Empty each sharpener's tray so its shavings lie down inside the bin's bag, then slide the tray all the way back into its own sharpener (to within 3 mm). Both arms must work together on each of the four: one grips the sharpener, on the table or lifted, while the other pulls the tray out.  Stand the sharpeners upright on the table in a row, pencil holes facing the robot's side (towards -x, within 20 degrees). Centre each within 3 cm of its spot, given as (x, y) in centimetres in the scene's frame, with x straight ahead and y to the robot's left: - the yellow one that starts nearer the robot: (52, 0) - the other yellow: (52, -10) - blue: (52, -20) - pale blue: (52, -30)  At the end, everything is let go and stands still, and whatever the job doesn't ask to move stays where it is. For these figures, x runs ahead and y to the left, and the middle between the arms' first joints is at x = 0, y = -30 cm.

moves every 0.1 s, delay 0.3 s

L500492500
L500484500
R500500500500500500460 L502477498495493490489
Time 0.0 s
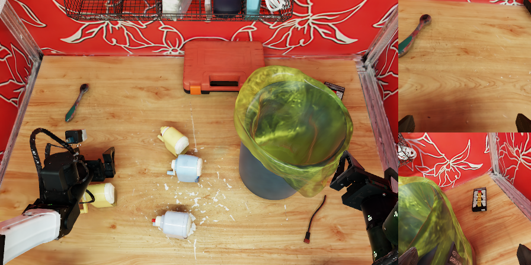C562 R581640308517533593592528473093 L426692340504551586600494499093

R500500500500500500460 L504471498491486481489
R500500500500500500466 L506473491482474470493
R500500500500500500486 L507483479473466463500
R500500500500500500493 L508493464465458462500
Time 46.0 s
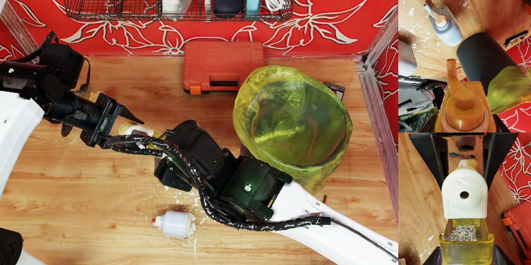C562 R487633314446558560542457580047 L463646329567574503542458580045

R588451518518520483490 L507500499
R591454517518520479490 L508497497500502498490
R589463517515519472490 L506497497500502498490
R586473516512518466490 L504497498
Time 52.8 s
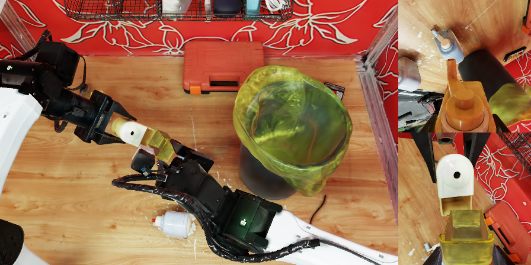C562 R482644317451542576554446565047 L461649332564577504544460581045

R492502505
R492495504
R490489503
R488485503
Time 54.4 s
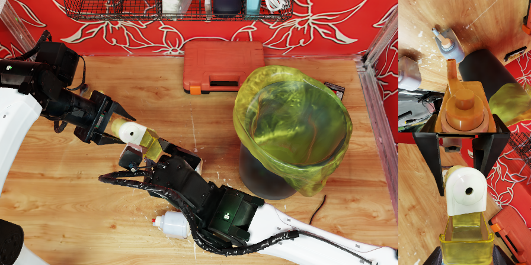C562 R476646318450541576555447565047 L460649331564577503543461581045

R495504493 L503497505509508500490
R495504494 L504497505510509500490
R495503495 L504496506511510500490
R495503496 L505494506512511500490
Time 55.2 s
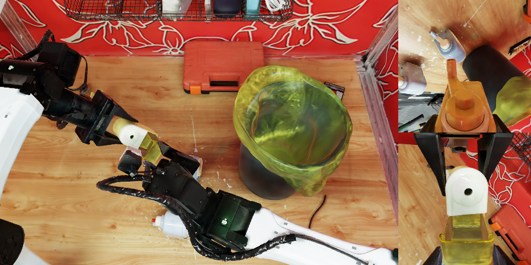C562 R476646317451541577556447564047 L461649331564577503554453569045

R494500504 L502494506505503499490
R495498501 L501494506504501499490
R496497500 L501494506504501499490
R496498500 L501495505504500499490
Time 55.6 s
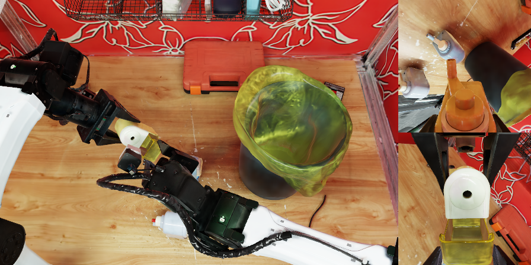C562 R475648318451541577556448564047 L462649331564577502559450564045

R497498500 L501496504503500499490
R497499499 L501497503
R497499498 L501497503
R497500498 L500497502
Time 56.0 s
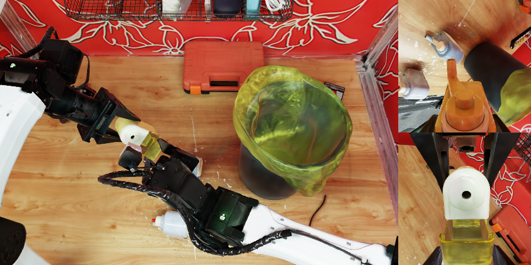C562 R475647319450540577557448564047 L462648332564577503559448562045

R497500497 L500498502
R498500497 L500498502
R498501497 L500498501
R498501497 L500498501
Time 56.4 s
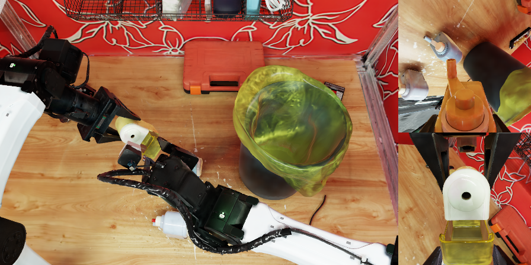C562 R475647319451541577556448564047 L462648332564577503559448562045

R498501497 L500498501
R498501497 L500499501
R498501498 L501499501
R498501498 L501499501
R498501498
R498501498
R498501498
R494504510500499500490
R491507522501500500490
R488509524
R489509520 L501500497
R493506512 L501500495
R496504507 L501500495
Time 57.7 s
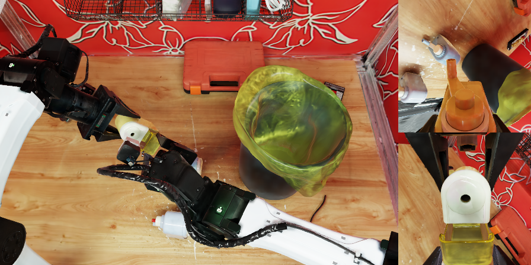C562 R473649324450541577556447564047 L462648334564576506559446561045

R498502504 L501500495
R498502503 L501500495
R499501503500501501530 L501500496
R499501503500501501530 L501500496
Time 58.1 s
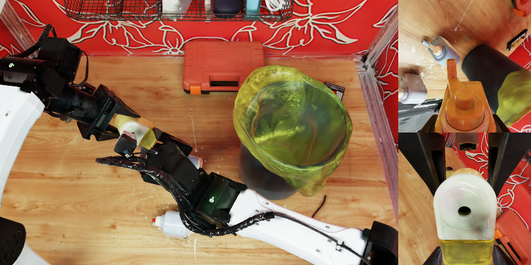C562 R472650327450541576555447564047 L462648334564576506558446561045

R499501504501502501525 L501500496
R506497508502506500500 L498502497
R506497508502506500500 L498503497
R507497507502505500500 L498503497
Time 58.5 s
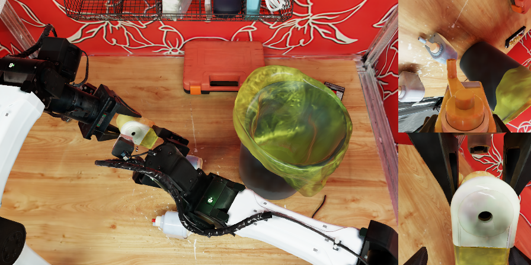C562 R470651325447542573553448568075 L463647333566575505557445561045

R507497506502505500500 L497503498
R510493499502505500500 L496503498
R514490493502506499500 L496503498
R517487486501506499500 L496503499
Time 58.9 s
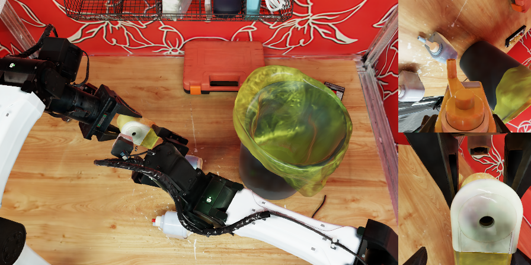C562 R470651326447542574553448567075 L464647333566575505558445560045

R520484481501506498500 L496503500
R520486486500505499500 L497503500
R517492492500504499500 L497503501
R515500498499504499500 L497502501
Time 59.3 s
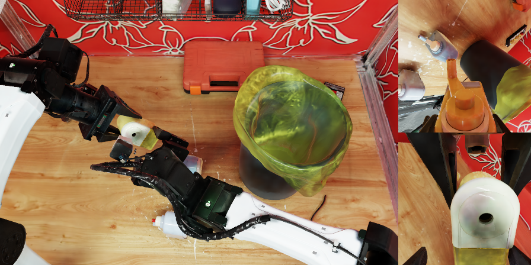C562 R471649323450541576554446564075 L463647332566575504558446561045

R512503499499503499500 L498501501
R512502498499503499500
R511502498
R509500498
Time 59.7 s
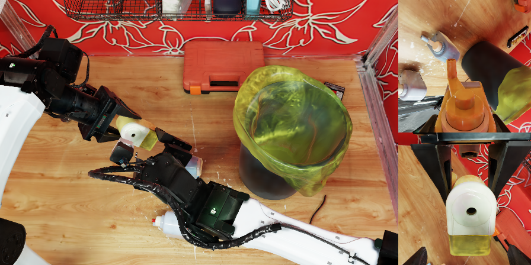C562 R472646321451540578556446563075 L463647332565576504558447561045

R506497499
R503498500
hold
hold
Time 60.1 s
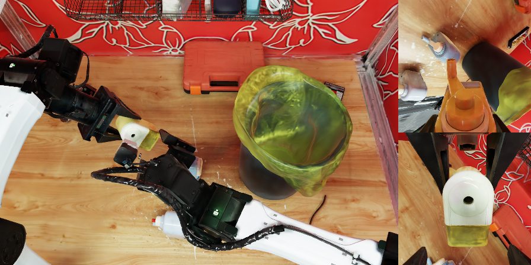C562 R475647321453541578556446562075 L463648332565576504559447561045

hold
hold
hold
R507514498494494489506 L495510511503504506490
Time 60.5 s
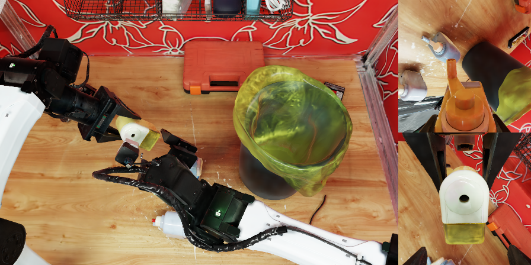C562 R475647321454541579557446562075 L463648332565576504559447561045

R513528496489489479506 L490519521507507512490
R523544492479481468500 L483534537511514521490
R530551490472476463500 L478548550514519528490
R535560485461473466500 L473559558515525534490
R538575477452471467500 L470563560516529537490
R539578471446474476500 L469562562515532537490
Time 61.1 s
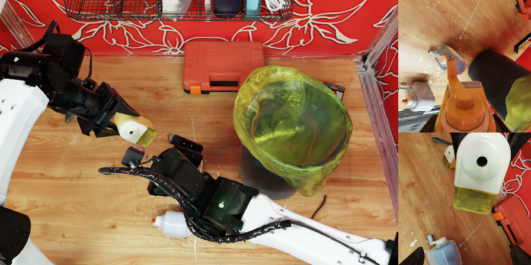C562 R482655321458562566538445575081 L459654341554584506571451551045

R537570466445479486500 L468561562514533537490
R522547467459485494500 L470557559512530534490
R505527472474488499500 L472555553509527531490
R494510478486490502500 L480545542506519522490
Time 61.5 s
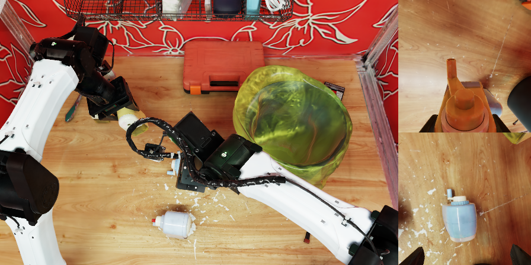C562 R495675320470592524513479597081 L452672359526596507594473523045

R490503485492492503500 L486537535504512514490
R492503489494494502500 L491530525503507508490
R493503491494495501500 L493526520502504506490
R494503492495495501500 L494524513501502505490
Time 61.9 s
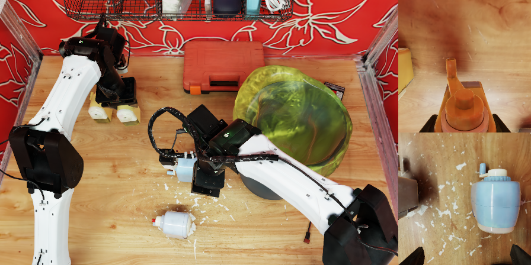C562 R499681316470595506508496600081 L447687373507599510600492502045

R494503492495495501500 L495523513501502504490
R495503493496496501500 L495519509501501504490
R497503495497497500500 L496516508501501503490
R499501498 L496513507501501503490
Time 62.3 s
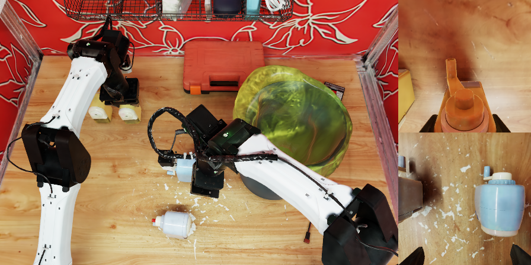C562 R498681315469595503506498600081 L446692376506599511600494499045

L496513505500501503490
L496513504500501504490
L496513504499501504490
L496513503499501503490
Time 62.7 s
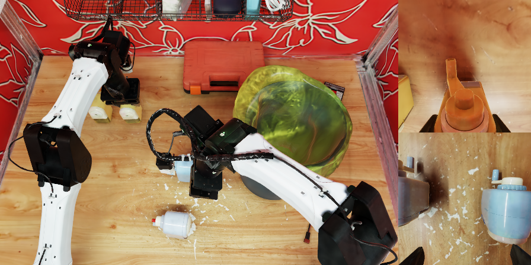C562 R497682314469595500503501600081 L447692377506599512600494498045

L497510502
L498503501
hold
hold
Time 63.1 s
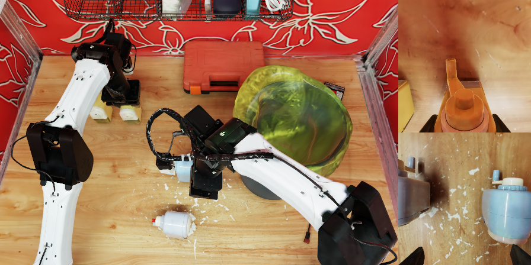C562 R497682314469595500503501600081 L446696378504599511600496498045

hold
hold
hold
hold
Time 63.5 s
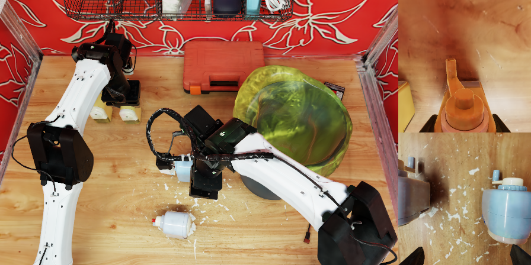C562 R497682314469595500503501600081 L446696378503599512600497497045

hold
R496499508503501497500 L501501499500500500526
R492498515507501493500 L500501499500500500526
R491499526507503493500 L500501499500499500523
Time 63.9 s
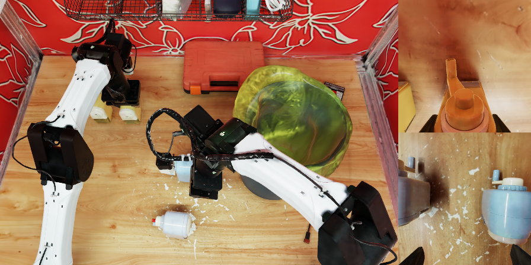C562 R497682314469595500503501600081 L445696378503599512600497497045

R493501529504506494500 L500501498
R500506531498509499500 L501494495
R504510531493511504500 L501486493
R505517522493510504500 L501473488
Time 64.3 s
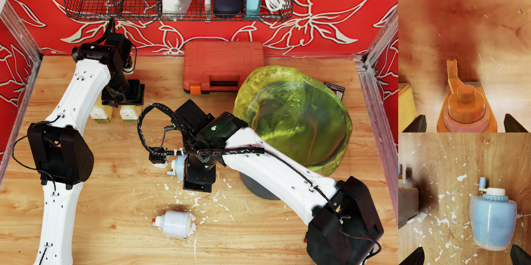C562 R492681320472596505503495600081 L445696379503599512600498497070

R499522510495506503500 L500460483
R490527501497503503500 L499443480
R484532496498501503500 L499426479503499499500
R486535496 L490423469503491501500
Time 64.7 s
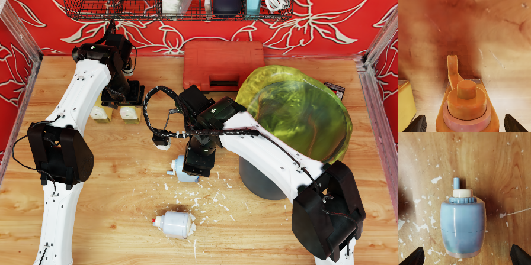C562 R495685330471596504513499599081 L445696376502600509600498497070

R487533497 L481431455499483503500
R490524498 L468450438496471505500
R492517498 L461462435497462507500
R494512497 L453475434502454509500
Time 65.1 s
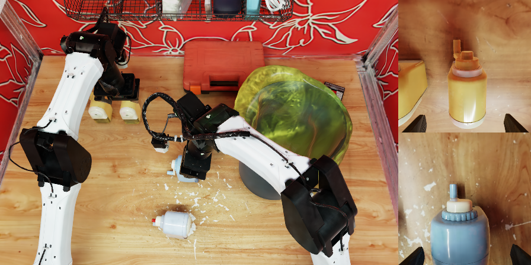C562 R491693330470595503513500599081 L443679370501600510600499502070

R496510495 L448479441509449511500
R498509494 L449485446516448511500
R499509493 L451487451522448510500
R499509493 L458489462524454509500
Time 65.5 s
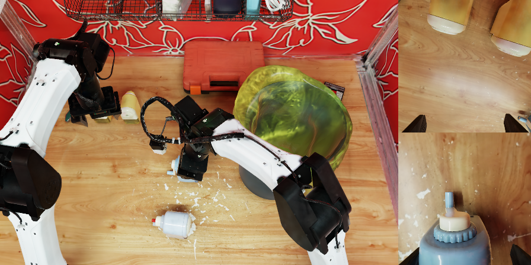C562 R489696331469595505513499599081 L430673346488599500592511538070

R499509493 L463490470525459508500
R499507494 L476491488519472506500
R499505496 L486493498513483504500
R500502499 L492493505509491502500
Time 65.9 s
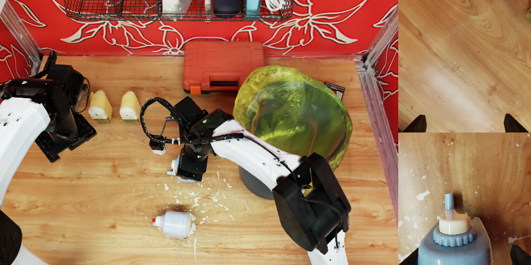C562 R489697330469595504514500599081 L417672329477597508565509576070

L495495502505494501500
L495495498503496501500
L495494497502497501500
L496495497502498501500
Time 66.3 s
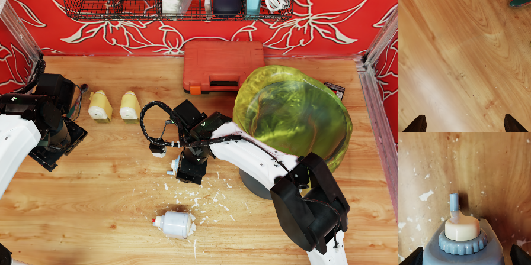C562 R489698329469595503514501599081 L415671329473595514555503584070

L497495497
L499496497
L500498499
hold
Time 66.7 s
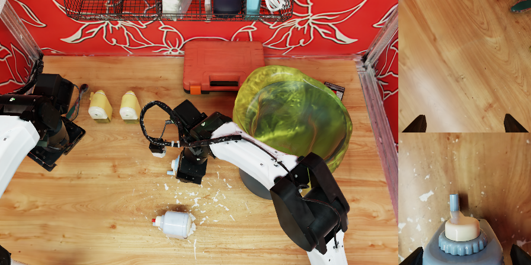C562 R489698329469595503514501599081 L414671329472595515553502585070

hold
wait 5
R500500500500500500460
R500500500500500500460
R500500500500500500460
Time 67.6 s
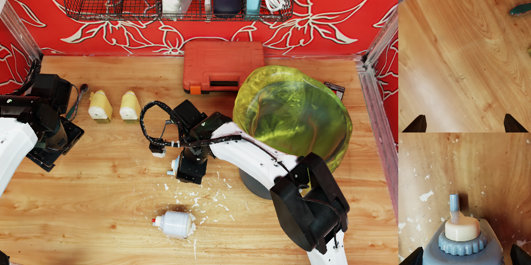C562 R489698329469595503514501599081 L414670329472595516552501585070

R500500500500500499460
R501500500500500499460
R500500500500500499460
R500496500
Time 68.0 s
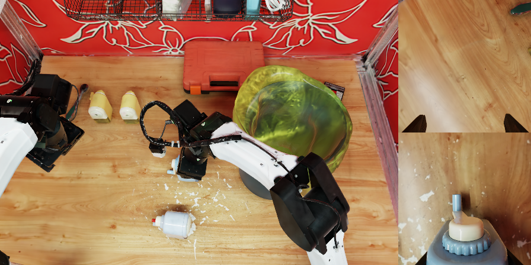C562 R489698329469595503514502599058 L414670329472595516552501585070

R501491501
R488484501500506500490
R475476503501513500490
R459478505502522501490
R449483505503528501490
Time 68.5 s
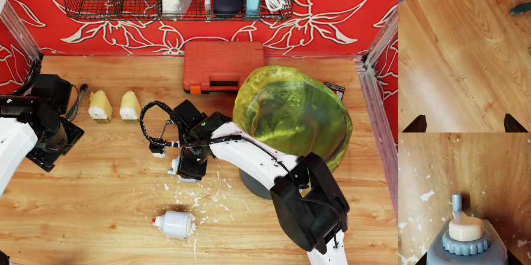C562 R489698328470595502515503599058 L414670329472595516552501585070

R453498505502530501490
R460511506501530500490
R478512508501523500490
R489506511503516501490
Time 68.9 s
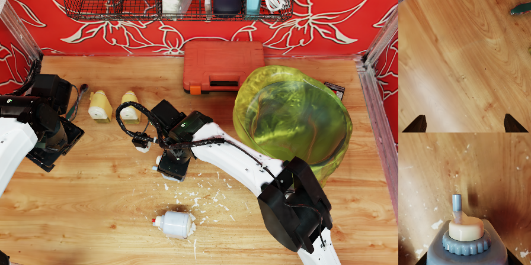C562 R474694328471595508533502594058 L414670329472595516552501585070

R500500500500500500490
R500500500500500500490
hold
hold
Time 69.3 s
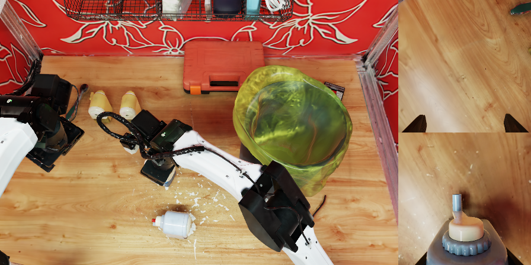C562 R470698327473596510544503590058 L414670329472595516552501585070

R501500500500499500529
R501500500500499499529
R501500500500499500525
hold
